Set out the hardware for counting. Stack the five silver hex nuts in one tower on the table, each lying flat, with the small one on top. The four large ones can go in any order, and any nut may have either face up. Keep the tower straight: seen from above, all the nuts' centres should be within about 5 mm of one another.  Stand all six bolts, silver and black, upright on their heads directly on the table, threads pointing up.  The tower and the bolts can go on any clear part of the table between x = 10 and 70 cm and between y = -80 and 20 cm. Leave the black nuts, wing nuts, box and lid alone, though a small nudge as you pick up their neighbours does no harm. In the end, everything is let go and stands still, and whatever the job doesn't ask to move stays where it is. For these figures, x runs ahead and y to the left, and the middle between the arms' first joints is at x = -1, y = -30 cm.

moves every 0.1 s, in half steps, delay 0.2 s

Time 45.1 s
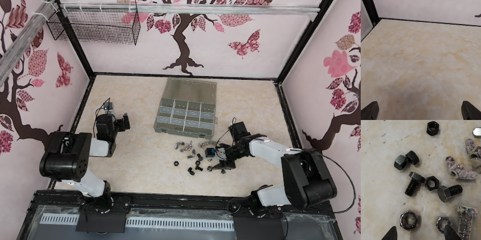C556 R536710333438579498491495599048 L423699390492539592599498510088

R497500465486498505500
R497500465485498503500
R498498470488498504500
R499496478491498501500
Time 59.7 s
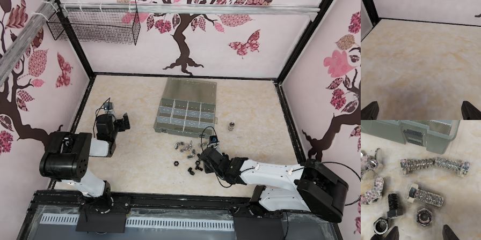C556 R535710339489578562598501517045 L423699390492539592599498510088

R507500503
R506502501
R504502499
hold
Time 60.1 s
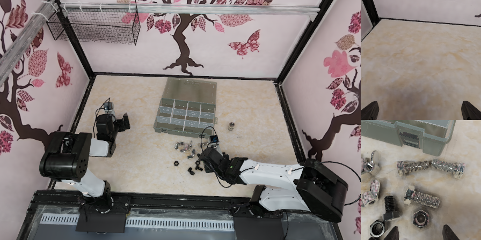C556 R536710340490577563599499516045 L423699390492539592599498510088

hold
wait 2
R500504500499502498495
R498506501499504498495
R497516502500508500490
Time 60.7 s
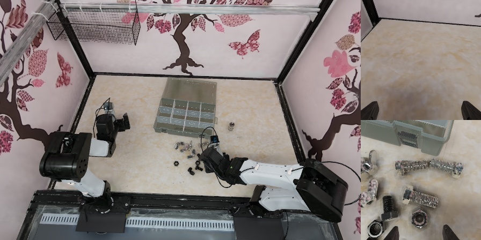C556 R537710340491577563599499516043 L423699390492539592599498510088

R495518506500510503492
R494522512502510506495
R493524515502508506500
R494524516503506505500
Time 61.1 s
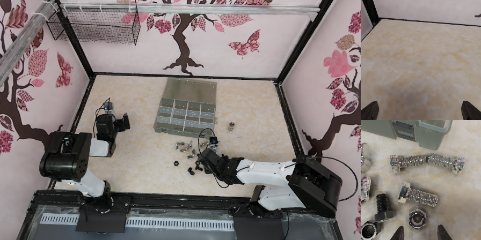C556 R537714340495578562599496514033 L423699390492539592599498510088

R493522517505504507500
R493512517505504507500
R493506517505502507500
R492500513503502508500
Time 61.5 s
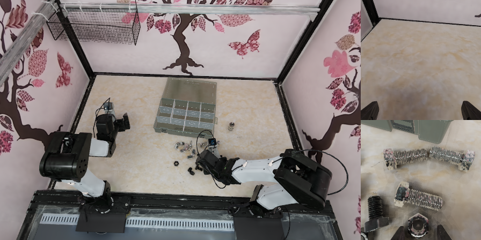C556 R537719341495579562599496513033 L423699390492539592599498510088

R494498509
R496498505
R498500504
hold
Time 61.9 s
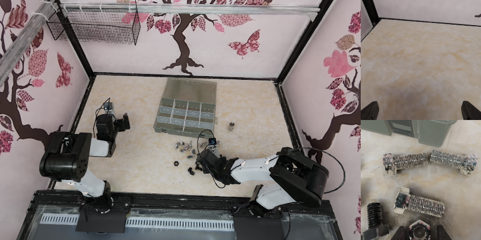C556 R536719342494577563599498512033 L423699390492539592599498510088

hold
hold
hold
hold
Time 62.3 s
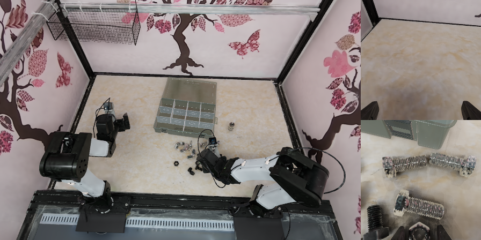C556 R536718343494577564599498511033 L423699390492539592599498510088

R498502497
R499502498499500498495
R499502498500500500495
R499500498500500500490
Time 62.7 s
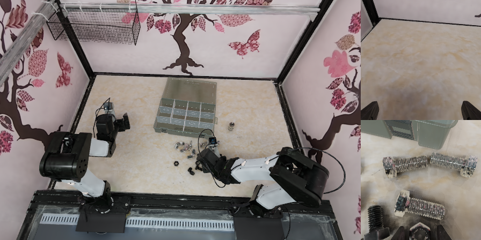C556 R536719343494577563599499511031 L423699390492539592599498510088

R498498501500500500490
R498498501500500500490
R500498500500500500490
R497498500500500500495
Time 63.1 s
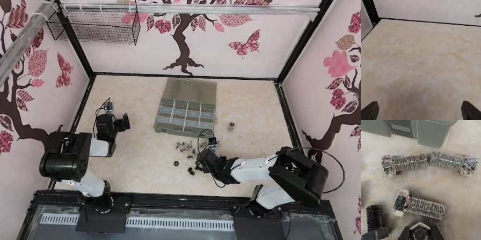C556 R536719343494577563599498511021 L423699390492539592599498510088

R498498501500500500495
R500490497500500500495
R501482494500500500505
R511466485495498493500
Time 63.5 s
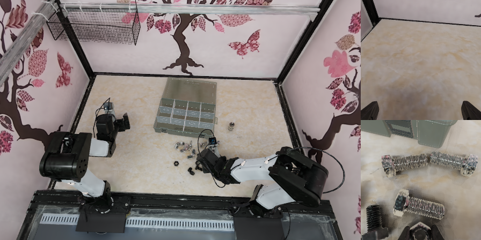C556 R536719343494577563599498511021 L423699390492539592599498510088

R518450480491498491500
R520436501488492494500
R527432520485488496500
R542438563487486499500
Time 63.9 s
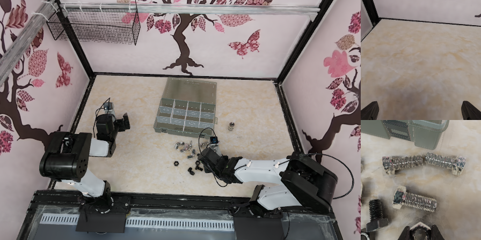C556 R537712341494579561599498513021 L423699390492539592599498510088

R546440590491482501500
R553446610500478503500
R549446617508474504500
R552458620514476502500
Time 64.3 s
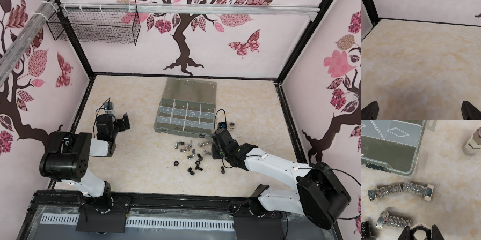C556 R549702356495581558600500509021 L423699390492539592599498510088

R554464621518480502500
R547478604518484502500
R541486589516490501500
R524496554511492502500
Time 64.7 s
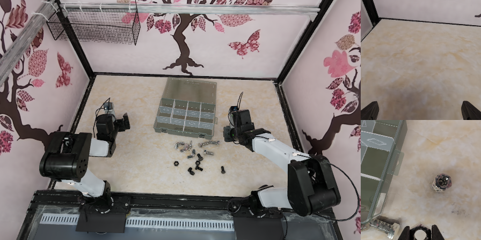C556 R562700372495580559599499510021 L423699390492539592599498510088

R511500534508494501500
R501494522508494501500
R495490518508496501500
R493490515507496503500
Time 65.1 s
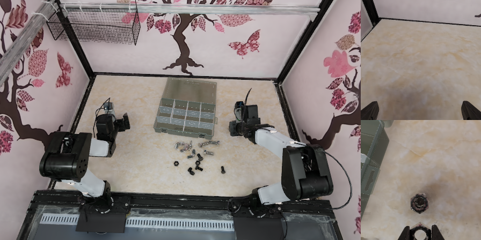C556 R567702377495580560599498511021 L423699390492539592599498510088

R495490513507498503500
R494492512507498503500
R494492512507498503500
R495492511504498502500
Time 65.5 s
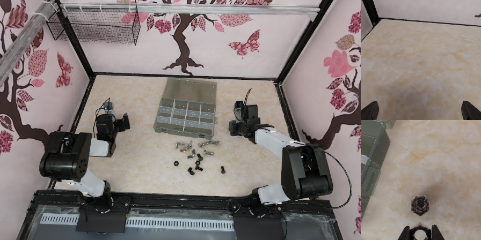C556 R567702378494579561599498512021 L423699390492539592599498510088

R495496506
R498498504
R498496504
R501494504
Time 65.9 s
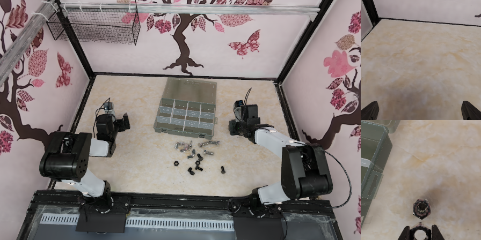C556 R566701378493578562599499512021 L423699390492539592599498510088

R500494503
R500496503
hold
hold
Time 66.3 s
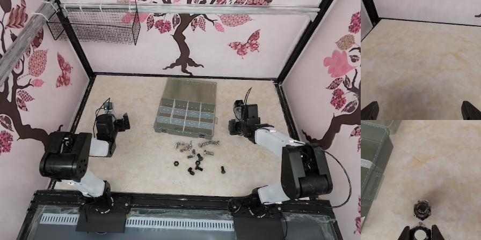C556 R566701379493578562599499513021 L423699390492539592599498510088

hold
R502502506
R501504512
R502510523
R503514532
R504512529
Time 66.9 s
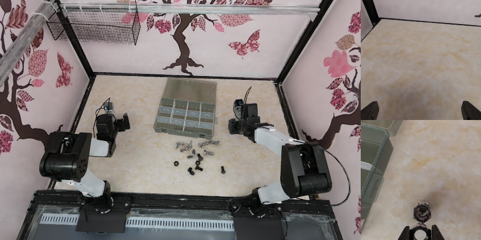C556 R566701380493578562599499513021 L423699390492539592599498510088

R503508522
R501508512
R500508507
R500510503
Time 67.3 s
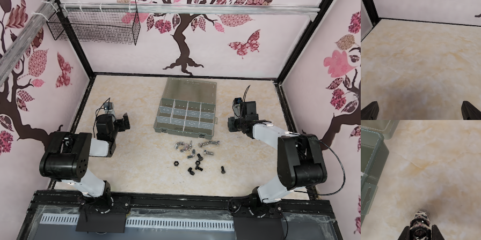C556 R566704384493579562599499512021 L423699390492539592599498510088

R500510500
R500510497
R502510496
R501512494
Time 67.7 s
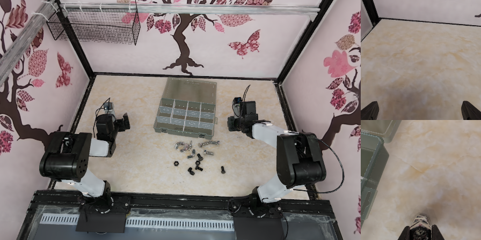C556 R566704385493577563599499512021 L423699390492539592599498510088

R500512493
R501512492
R501510492
R501510492
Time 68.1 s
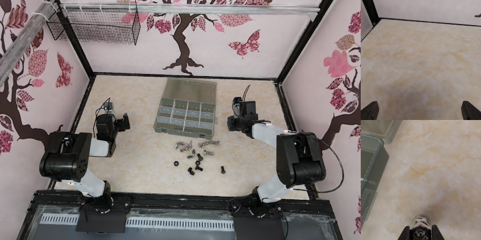C556 R566704386493577563599499512021 L423699390492539592599498510088

R503508493
R502506496
R500504497
hold
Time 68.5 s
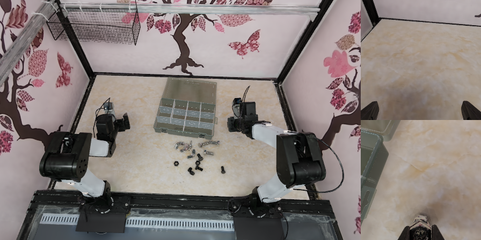C556 R566705385493578562599499512021 L423699390492539592599498510088

hold
hold
hold
R500496500501500502522
R500494500500500500522
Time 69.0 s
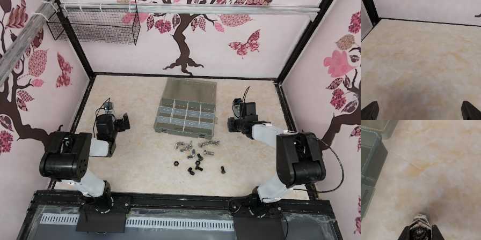C556 R566705384493578562599499512021 L423699390492539592600498510088

R498478494497498500514
R499464488494496499500
R485448469484472499500
R472432456479448498500
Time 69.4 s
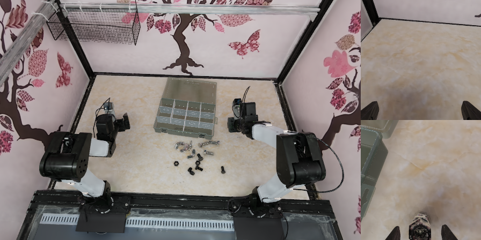C556 R566706383493580560599499513042 L423699390492539592600498510088

R458434447482414503500
R448450436485390506500
R439472423496376515500
R431480419509370523500
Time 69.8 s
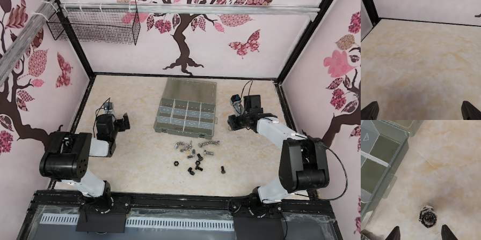C556 R563696380476583550590500543042 L423699390492539592600498510088

R424498409523372533500
R423506408536378541500
R423522398540398543500
R423538388537416542500
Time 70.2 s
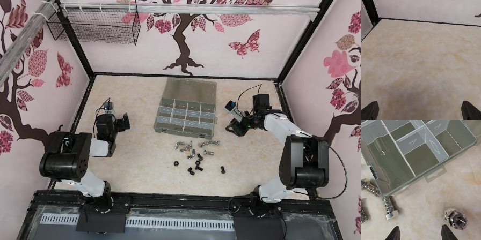C556 R556696370443576532551502586042 L423699390492539592600498510088

R429548396524440534500
R436550413514458524500
R449536438504474517500
R461524452495484511500
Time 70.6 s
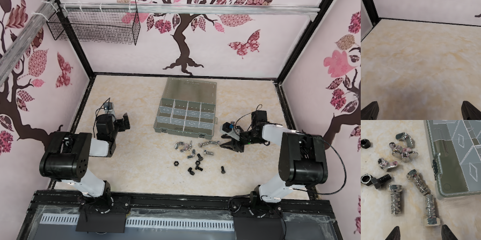C556 R547707353424563516519498598042 L423699390492539592600498510088

R477508475496492508500
R486498483495496506500
R490496485493498507500
R490494482490498507500
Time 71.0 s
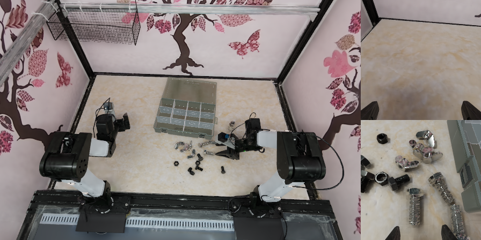C556 R543711350422562513514496599042 L423699390492539592600498510088

R490496482490498507500
R490496482490498507500
R492496481489498505500
R494498485491498504500
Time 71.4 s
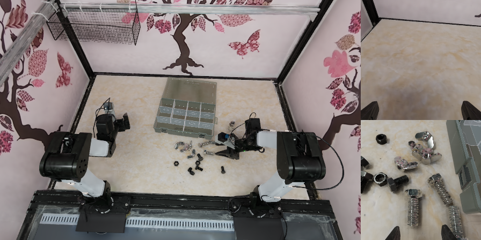C556 R543710350422561513513496599042 L423699390492539592600498510088

R496500488492498503500
R498500494
hold
R500498503
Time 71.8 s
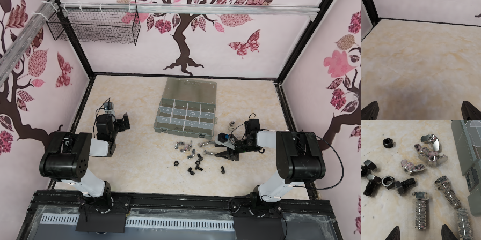C556 R542710347420560509512501599042 L423699390492539592600498510088

R501498504
R501498504
R501498504
R502498506
R501498504
R499498506
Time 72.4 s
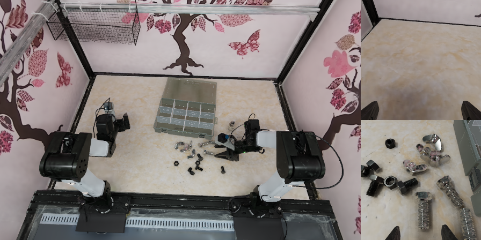C556 R542710347420560509512501599042 L423699390492539592600498510088

R501498504
R501498504
hold
hold
hold
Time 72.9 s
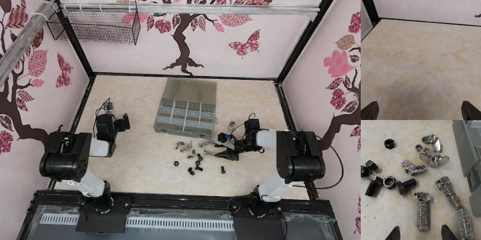C556 R542710348420560509512500599042 L423699390492539592600498510088

hold
R501506502502500499495
R501510502502500499495
R498520504502500499490
R493528505502500499490
R490534502502500499493
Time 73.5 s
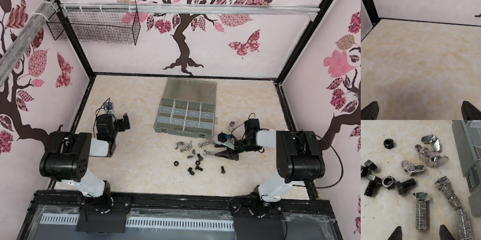C556 R542711348420560510512500599035 L423699390492539592600498510088

R487536499
R487534499
R488532501
R492526503
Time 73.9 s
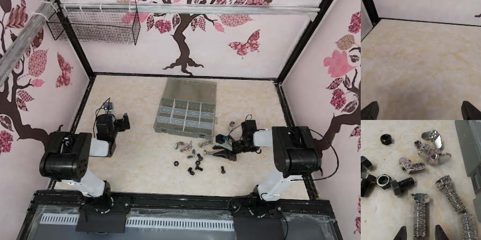C556 R539715348420559509510499599028 L423699390492539592600498510088

R496522501
R500516500
R502512496
R504512495
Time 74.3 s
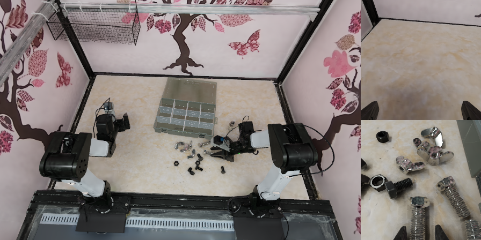C556 R538717349420559509510498599028 L423699390492539592600498510088

R504512492495502496500
R504512492495502496500
R504510492
R504508495
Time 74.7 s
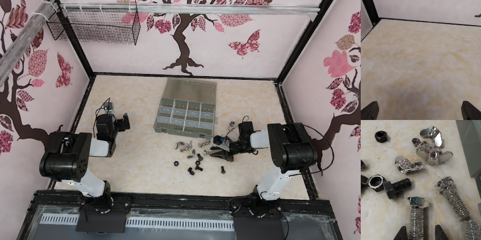C556 R538718349420559509511499599028 L423699390492539592600498510088

R503506498
hold
hold
hold
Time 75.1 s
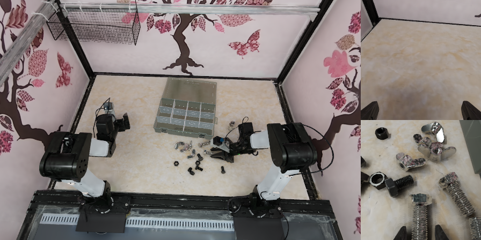C556 R538719348420560509511500599028 L423699390492539592600498510088

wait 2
R498498501500500500495
R498498501500500500495
R498498501500500500490
R498498501501500502490
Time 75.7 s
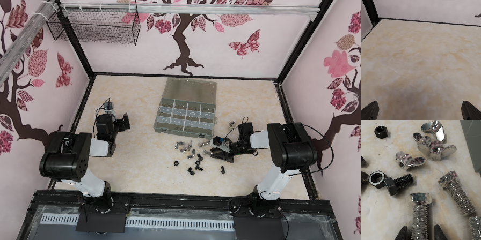C556 R539719348421560509512500599024 L423699390492539592600498510088

R500498503501500502490
R498498501501500502492
R500498500500500500495
R500498500500500500495
